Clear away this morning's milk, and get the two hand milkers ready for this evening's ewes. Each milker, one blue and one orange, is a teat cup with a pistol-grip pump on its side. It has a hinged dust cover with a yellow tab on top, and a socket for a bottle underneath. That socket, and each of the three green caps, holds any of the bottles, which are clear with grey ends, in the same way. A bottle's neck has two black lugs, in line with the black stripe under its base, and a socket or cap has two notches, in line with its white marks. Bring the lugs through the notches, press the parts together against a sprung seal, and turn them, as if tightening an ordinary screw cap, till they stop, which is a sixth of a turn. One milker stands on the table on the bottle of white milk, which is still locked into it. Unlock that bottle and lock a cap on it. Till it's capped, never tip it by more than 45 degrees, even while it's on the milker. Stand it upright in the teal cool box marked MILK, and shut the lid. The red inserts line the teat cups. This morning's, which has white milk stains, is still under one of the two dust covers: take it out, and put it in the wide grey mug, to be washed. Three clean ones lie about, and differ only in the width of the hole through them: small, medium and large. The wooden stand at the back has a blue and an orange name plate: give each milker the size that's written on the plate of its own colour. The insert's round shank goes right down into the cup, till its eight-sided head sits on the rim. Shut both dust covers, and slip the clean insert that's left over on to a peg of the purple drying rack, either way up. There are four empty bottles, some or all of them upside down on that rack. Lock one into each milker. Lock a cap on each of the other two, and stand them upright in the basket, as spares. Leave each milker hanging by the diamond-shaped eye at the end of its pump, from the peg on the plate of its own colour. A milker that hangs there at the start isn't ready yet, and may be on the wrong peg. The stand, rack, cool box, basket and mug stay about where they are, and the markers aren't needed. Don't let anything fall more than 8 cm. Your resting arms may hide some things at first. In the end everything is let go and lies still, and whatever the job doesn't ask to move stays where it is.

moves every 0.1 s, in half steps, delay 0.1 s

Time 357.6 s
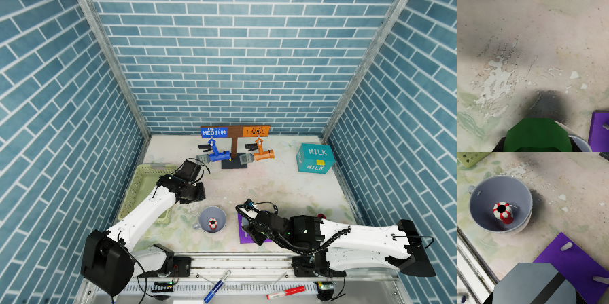C550 R520678315445569547570507571050 L471683346524590536594470515046

R455440525466498548490 L533426473544508462490
R451438527465498552490 L531434475542508460490
R448440524466496554490 L531438477541508459490
R449442523466496554490 L533434479542508458490
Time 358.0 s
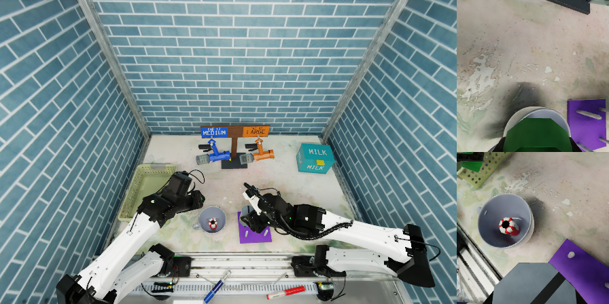C550 R519674322438568539572528564050 L473675338537577551589454505046

R451442521466494554490 L535430484544508456490
R451436521466494554490 L535428487542510455490
R452434523467494555490 L535424493542508452490
R453432521467494555490 L538424496542510452490
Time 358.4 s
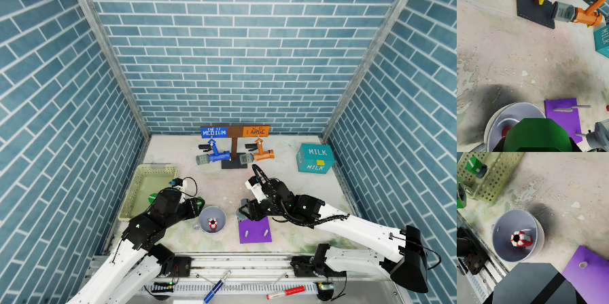C550 R517671328430564532569550552050 L474670333551560562579439494046

R456434518467494555490 L541416499545510449490
R459434518469494554490 L541408501547510448490
R459432518469494554490 L544400507545510443490
R460432520469494554490 L545392508547510442490
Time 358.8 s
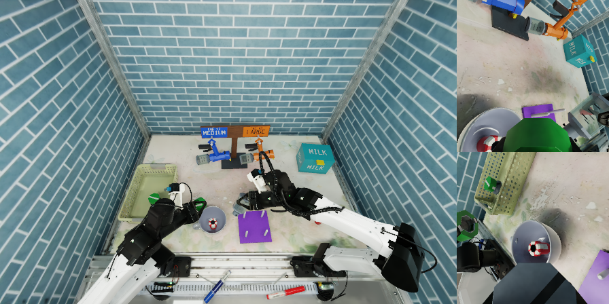C550 R514668333421557525562570536050 L478666331561540568567427484046

R462432521470494552490 L547400510542512443490
R463432520470492552490 L547406507540512449490
R463432520470492552490 L538420507533510459490
R466432520472492551490 L533430504530510467490
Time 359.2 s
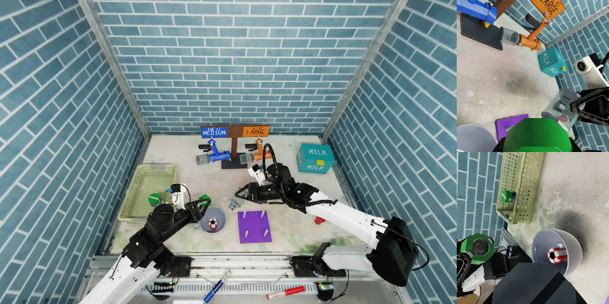C550 R512666339414547519551585517050 L484663333569522569552418475046

R466432520472492551490 L520434506525506475490
R469432520472492551490 L514442503523504480490
R467434518473490552490 L511444500520504483490
R470436516475490551490 L508446500520504486490
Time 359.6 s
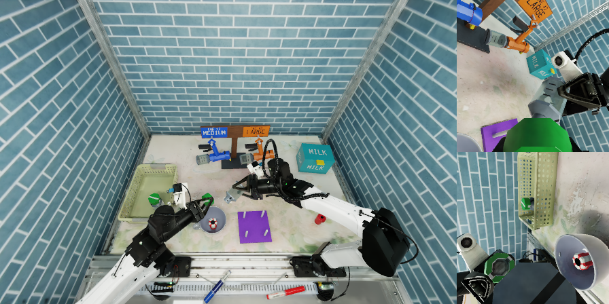C550 R509662345408536516536593498050 L486661333571515569546416471046

R470440513476488550490 L507450501520504486490
R473444510476488550490 L507450501518504487490
R473454501482488544490 L507454501518504487490
R472462492487490541490 L507462499516504490490
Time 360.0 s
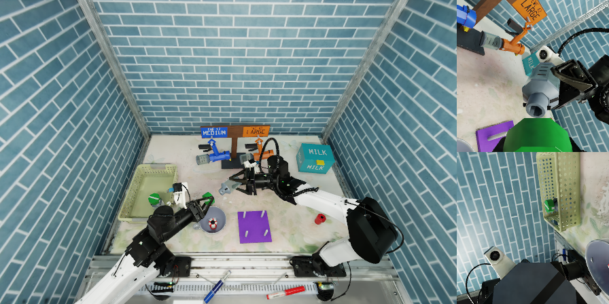C550 R505658350403521513518596481050 L487658333572512568544416468046

R475464480497488531490 L504470499511504492490
R479466473503488525490 L504480499507502496490
R482468467507488518490 L501490499
R486474469510490516490 L500496500
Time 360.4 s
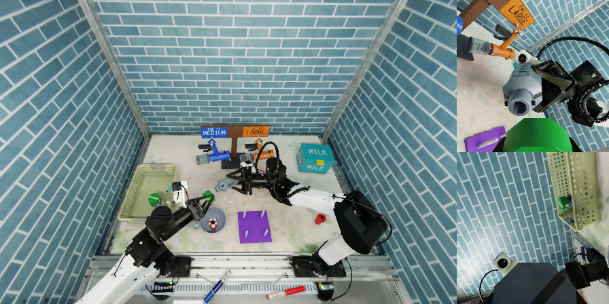C550 R501657351401511512508596472050 L487655333573506568540416464046

R489482469508490511490
R490484470510490510490
R492486472511490508490
R494486477511492508490
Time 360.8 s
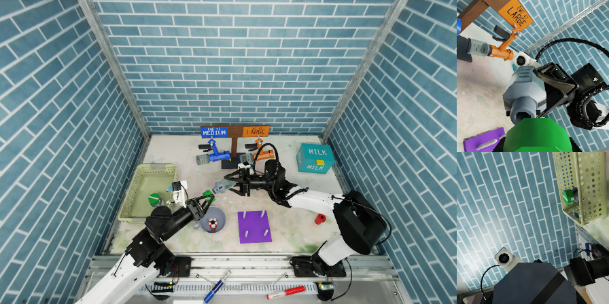C550 R499656349401509510506596472050 L487654333573505568540416463046

R499486482511494508490
R501486484511494508490
R501488484511494508490
R501486484511494508490
R501486484510494507490
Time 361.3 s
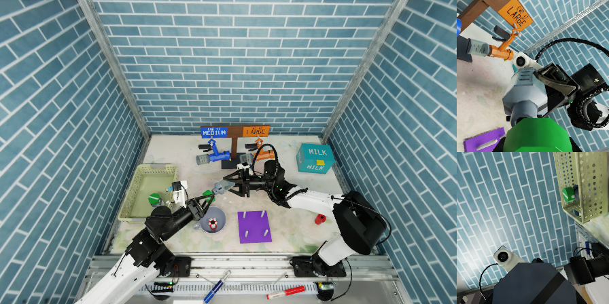C550 R499656348401509509506596472050 L487654333573505568540416463046

R500486486510494507490
R500484489510494507490
R500486492508494506490
R501490493506496503490
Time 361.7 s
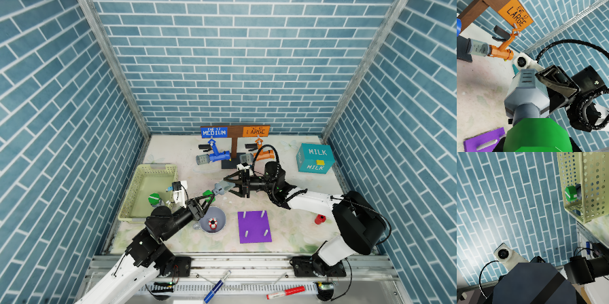C550 R499655347401507509504597475050 L487654333573505568540416463046

R500494494
hold
hold
hold
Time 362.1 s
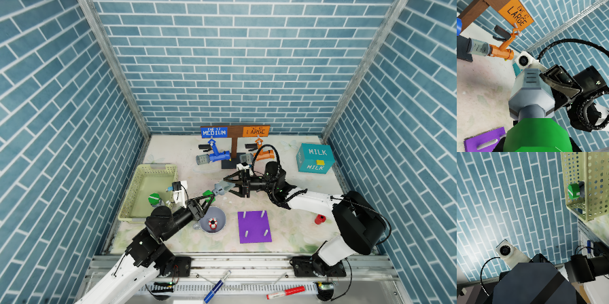C550 R499654346400505507504597476050 L487654333573505568540416463046

hold
hold
hold
R499496496
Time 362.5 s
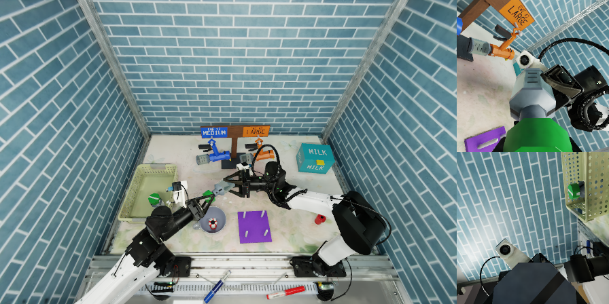C550 R499654346400505507504597477050 L487655333573506568540416463046

R497496492499504499490
R496496490499506499490
R497498492499508496490
R499504501496508496490
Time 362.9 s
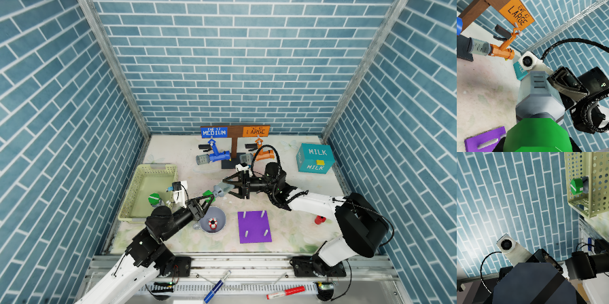C550 R498653343400505506503598478050 L487655333573506568540416463046

R501508507496508496490
R499510507497506497490
R500508506497506497490
R500508506497504497490
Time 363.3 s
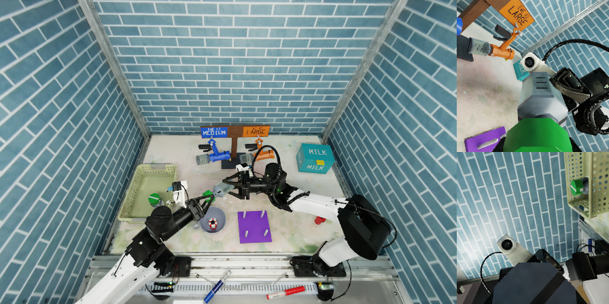C550 R498652343400505507503598478050 L487655333573506568540416463046

R500508506497504497490
R500506506
R501506504
R501504504
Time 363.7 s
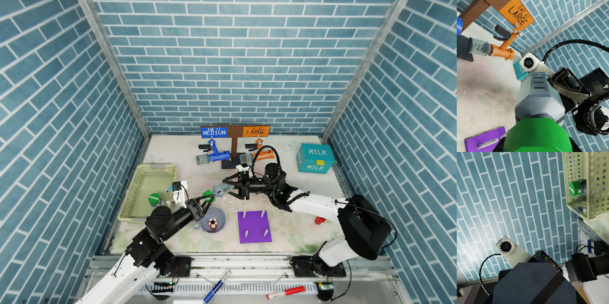C550 R498653343401506508504597477050 L487655333573506568540416463046

hold
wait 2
R497500497
R494498494
R493498493
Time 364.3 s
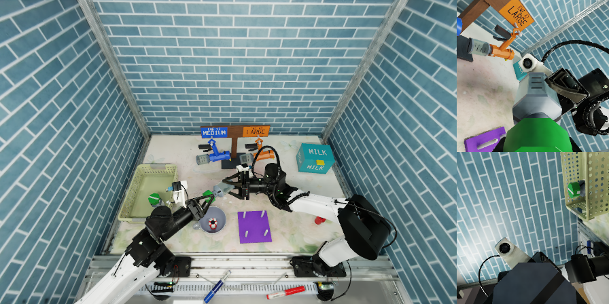C550 R498653343401507509504597477050 L487654333573506568540416463046

R492498492
R494498494
R494498494
R497498494
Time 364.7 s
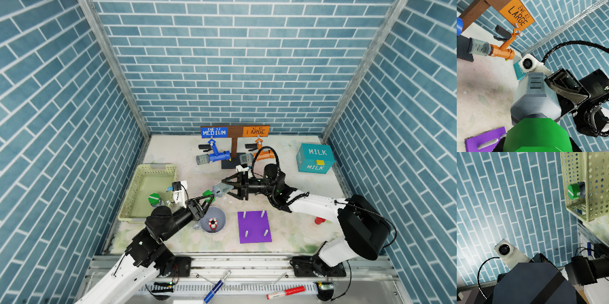C550 R497653343401507510504597477050 L487654333573506568540416464046

R497498494
R497498494
R497498494
R497498494
R497498494
R497498494
R497498494
R499498496
R499498496
R499498496
R499498496
R499498496
R499498496
R499498496
R499498496
R499498496
R499498496
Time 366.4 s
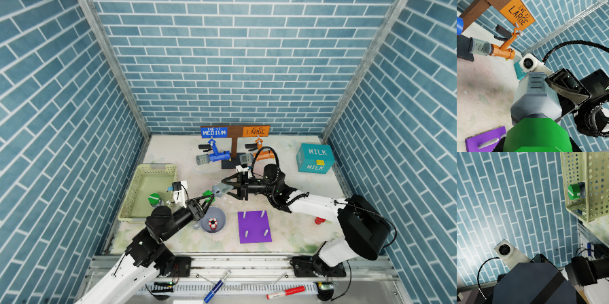C550 R497653343401507510504597477050 L487655333573506568540416464046

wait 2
R503500503
R503500503
R503500503
R500500500
R499500496 L497500503
R497498492
R493498487499498501490 L499502501
R490498482
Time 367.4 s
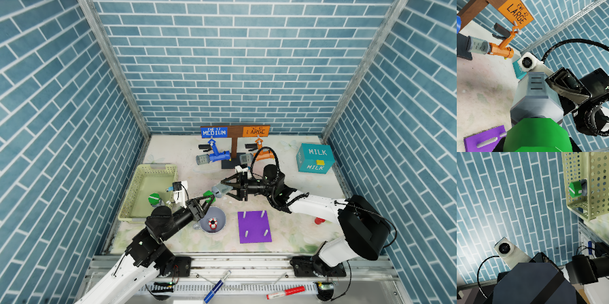C550 R496653342401506510504597477050 L488654333574506567540416463046

R490500479499496501490 L497506503499498501490
R494514480489494492490 L497506503507500510490
R499530482480494483490 L496506504514500517490
R499528482483494483490 L497506503513500516490
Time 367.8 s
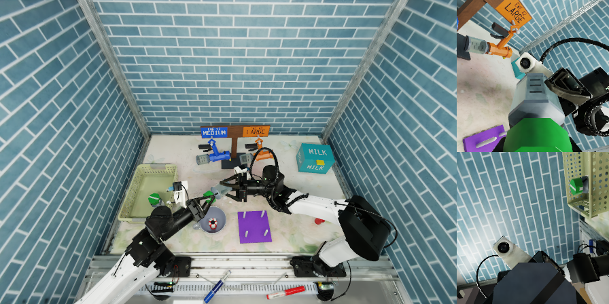C550 R496653341401507509504597476050 L488654332575505566540417461046

R499528484475494475490 L494506506521498521490
R500526489466494469490 L494506506528498528490
R501526487459492462490 L494504506535498533490
R504524484456490459490 L494504506540500537490
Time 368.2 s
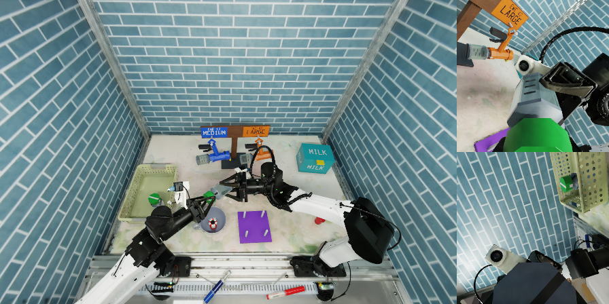C550 R495653341402516507513594467050 L488654333575506566547426453046

R507524484453492459490 L497504503541502538490
R510526482452492458490 L499506501540504540490
R507522487462492465490 L499510501531502534490
R504522493469494472490 L497514503521500527490
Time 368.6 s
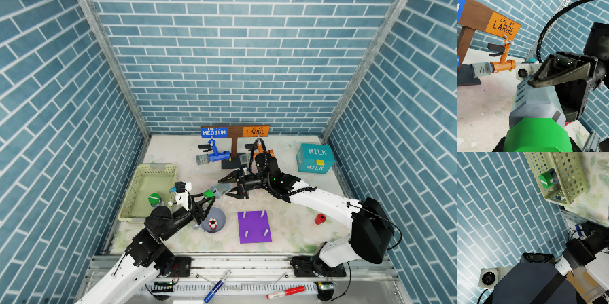C550 R495652341405532502527583452050 L488652333575503566556444439046

R501520499476494479490 L497516503513500521490
R500518500482496484490 L497516503507500516490
R503520506487498487490 L497516503503500511490
R506520511492500492490 L497514500500500508490
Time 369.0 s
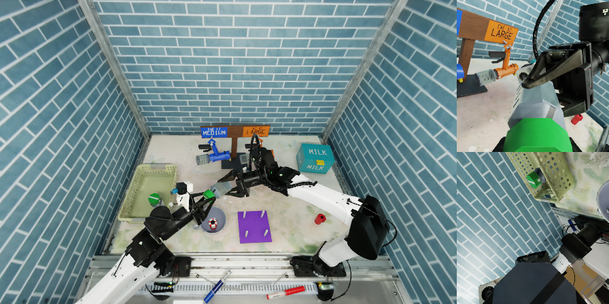C550 R495652341408540498534576445050 L488651333575503566560454434046

R504520510493500493490 L497516500499500507490
R504520510493500493490 L497514500497498506490
R506520511494500492490 L497514500497498506490
R506520511494500492490 L496512501
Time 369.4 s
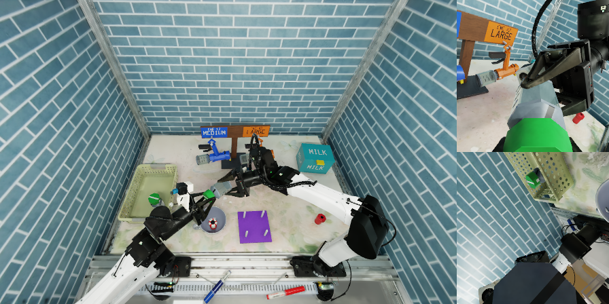C550 R495653341409540497535575444050 L488651333575504566560456433046

R504520510493502493490 L497512500
R504518510493502493490 L497510500
R504516510493502493490 L499508501
R506516508494502494490 L499508501
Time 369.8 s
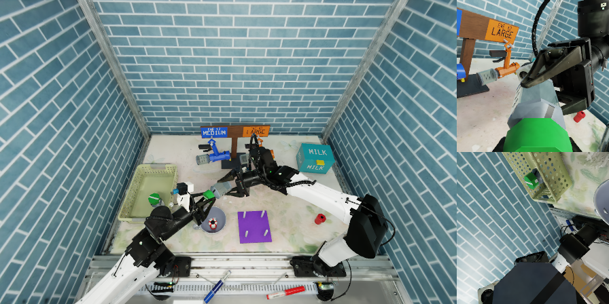C550 R495653341409541497536575445050 L488652333575505566561456434046

R507514507494502494490 L499506501
R508512506494504494490 L500504500
R507512507494504494490 L500504500
R508512506494504494490
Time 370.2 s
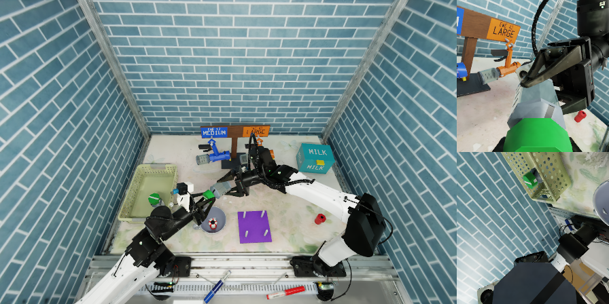C550 R494654342409541496537575445050 L487652333575505566561456434046

R507510507496504496490
R507510507496504496490
R507510507496506496490
R506508503497504497490 L500502500
R501506499497502497490 L501500499501502501490
R501504499499502499523
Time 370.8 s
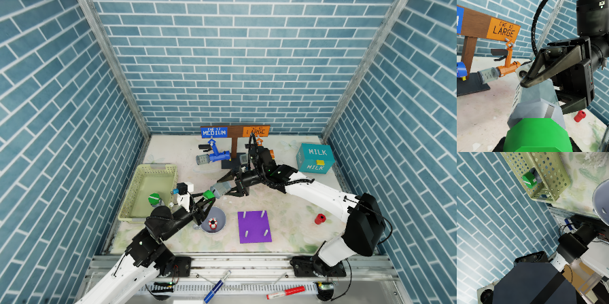C550 R494654342409542495537574445050 L487653333575505566561455435046

R500502497499500499523
R500502497499500499521
R497498497 L504488496503504494490
R507494499 L507482496503504492490
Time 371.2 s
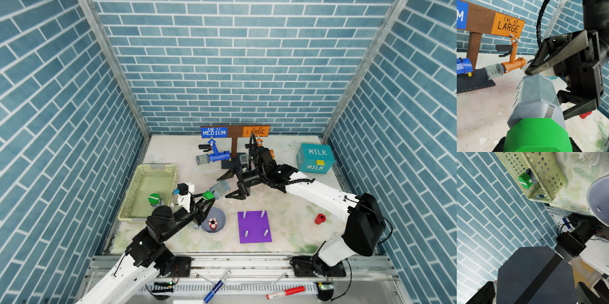C550 R496655341410543494538572442071 L487655334573509567564457436046

R518492501506498500500 L507482496503504492490
R544490501506498497500 L506486497503504494490
R564488501507498493500 L503492497501504499490
R579490494510498487500 L501506499496504507490
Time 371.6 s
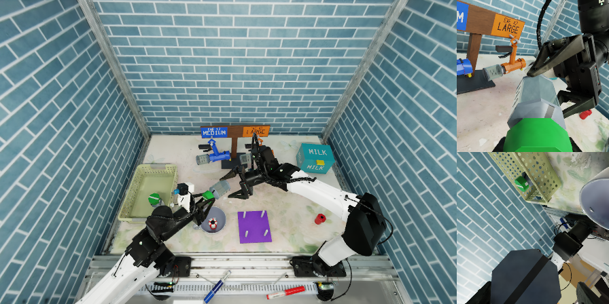C550 R500656343411545493540569440072 L487654334573508567564457436046

R586496487513498482500 L500518500492504514490
R574506483513498482500 L500522500489504517490
R575520479511498477494 L499524501486504523490
R578530479510498473494 L494526503483504528490
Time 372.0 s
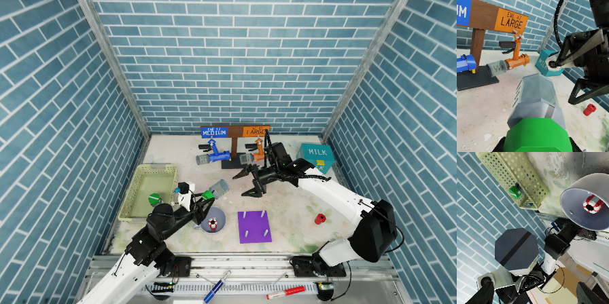C550 R512656343414551496543567440071 L486656335573514567566459438046

R586538482508500469500 L492526503483504531490
R592542482508500466495 L486526503482504533490
R593546480508500463495 L483526503480504534490
R593546477508500463500 L482524501480504534490
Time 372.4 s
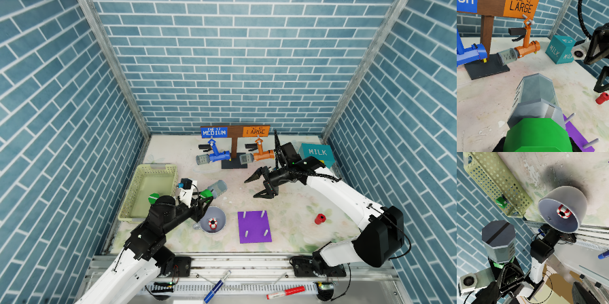C550 R524659342421561498550562440063 L484658337568529567573464441046

R595548476508500460500 L479520501480504534490
R598552476506500460500 L475518500480504534490
R599556475504500459500 L472516503480504534490
R600560473503498458494 L469510503480504534490
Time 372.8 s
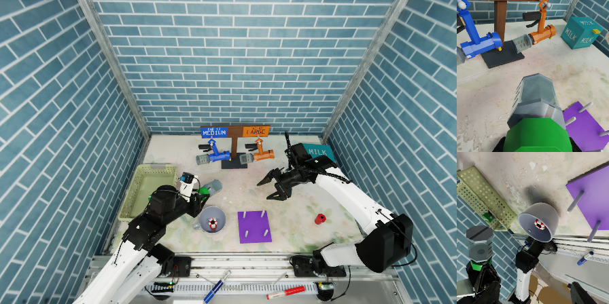C550 R537663342430571502556557440062 L480658340561544566579472446046

R600562470501498456494 L467510504479506535490
R600558470500498458500 L466508503479506535490
R600558470500498458500 L463506503477506534490
R602558469500496458500 L460506503477506534490
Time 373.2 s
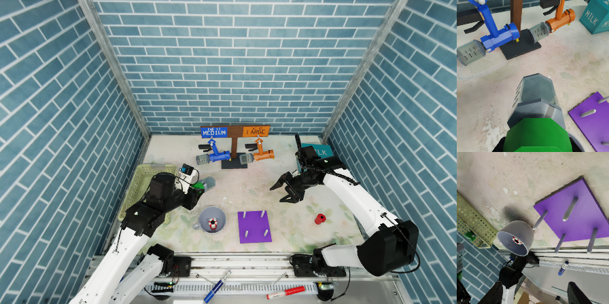C550 R551669341442581505562548438056 L474657344551557564584481449046

R602558469500496458500 L458504503476506533490
R602556469497494458500 L455504503476506533490
R603554470497494458500 L451506504473506533490
R600554470497494458500 L448508504473506533490
